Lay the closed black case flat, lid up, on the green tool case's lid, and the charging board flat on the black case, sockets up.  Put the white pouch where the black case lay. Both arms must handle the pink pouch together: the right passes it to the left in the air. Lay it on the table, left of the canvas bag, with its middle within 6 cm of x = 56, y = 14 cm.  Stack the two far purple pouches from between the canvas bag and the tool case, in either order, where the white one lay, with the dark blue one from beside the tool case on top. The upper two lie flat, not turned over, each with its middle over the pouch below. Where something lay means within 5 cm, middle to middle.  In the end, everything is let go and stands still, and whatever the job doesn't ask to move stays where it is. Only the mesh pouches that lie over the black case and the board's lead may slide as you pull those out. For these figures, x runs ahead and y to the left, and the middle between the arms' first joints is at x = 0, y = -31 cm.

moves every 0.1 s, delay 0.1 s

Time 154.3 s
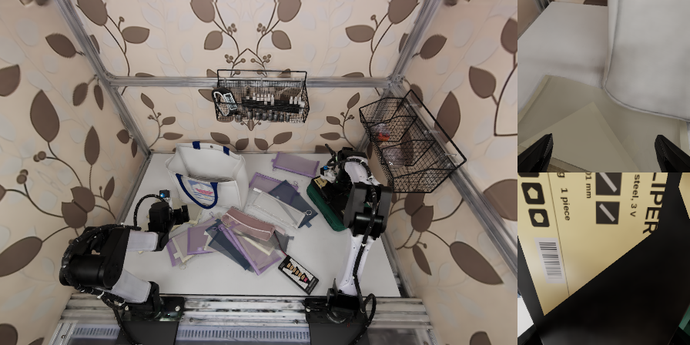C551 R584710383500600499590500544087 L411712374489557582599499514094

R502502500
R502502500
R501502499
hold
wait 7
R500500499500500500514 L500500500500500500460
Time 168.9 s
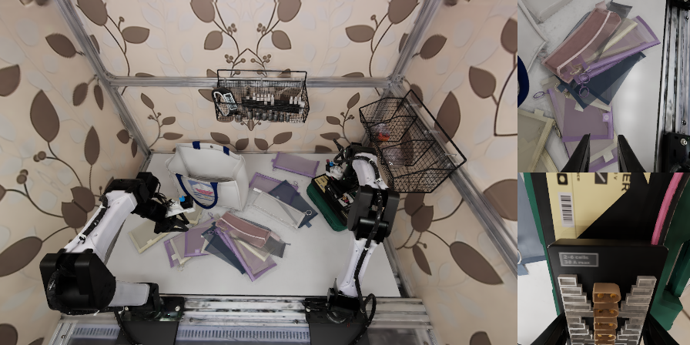C551 R587701380500600499590501544064 L439680335561579493510484402025

R495509501 L504472505518513491500
R494509500 L507476512518507492500
R494508499 L506478517518503493500
R494508499 L506478520518501494500
R494508499 L505479521518500494500
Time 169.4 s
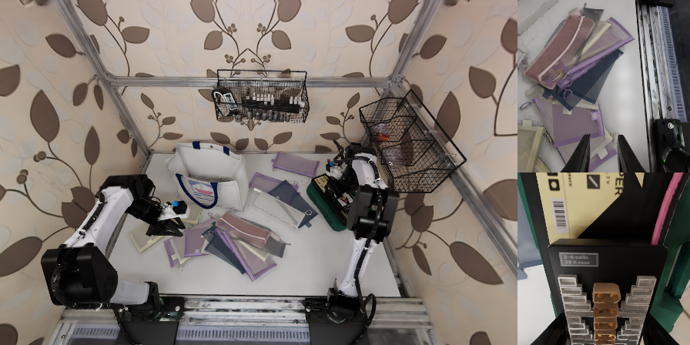C551 R587701380500600500590500543064 L438677331563577488499485401025

R495507499 L505481519516500495500
R498505499 L503486514513500497500
R500503500 L502492509509500498500
L501497506505500499500
L500500503
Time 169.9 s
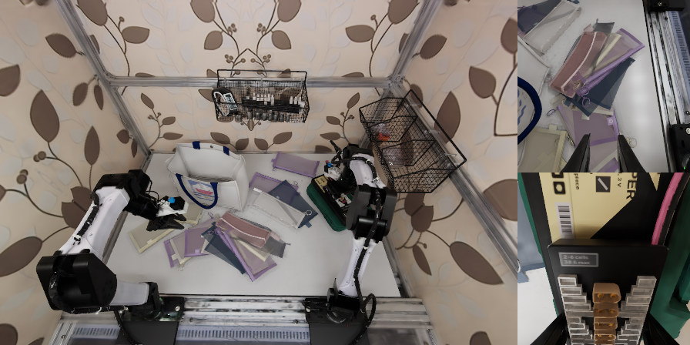C551 R586703381500600499591500542064 L440672336567574498498500400025

hold
hold
hold
L499501499
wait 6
R501499499500500500530
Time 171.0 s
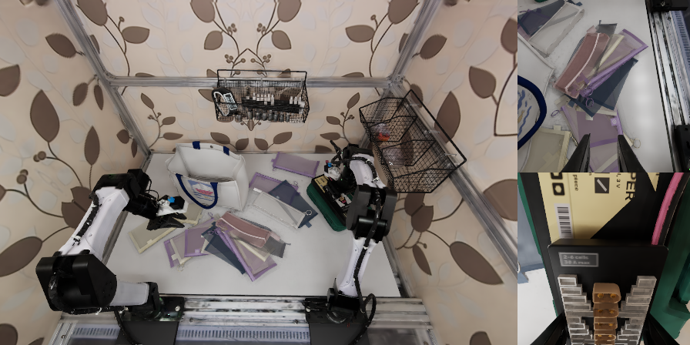C551 R586703381500600500591500542064 L439672336567574499498501400025

R500498499500500500530
R500492500500500500521
R501485502
R501475502
R501465504
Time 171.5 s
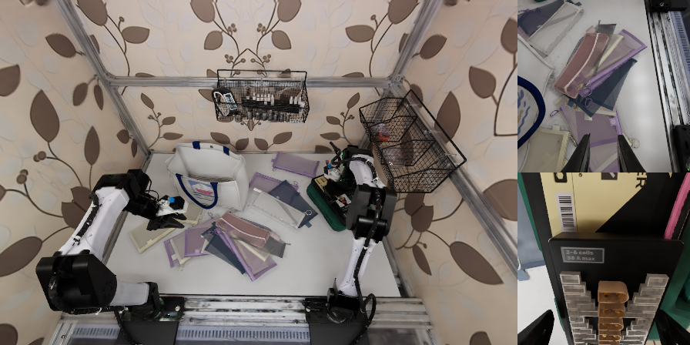C551 R586703379499600497591502542092 L439672336567574499498500400025

R501464504
R501468502
R493480498500498500500
R486486497500497500500
R466490497501491500500
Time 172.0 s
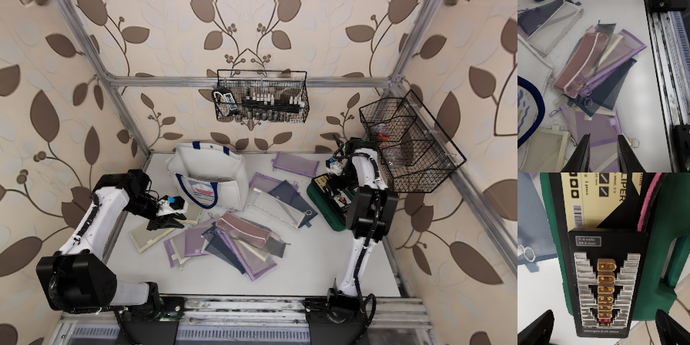C551 R585695380500600498590501543092 L439672336567574498498500400025

R448490496502487500500
R432489494502482500500
R425482496506480500500
R422483497508480501500
R423488497508481502500
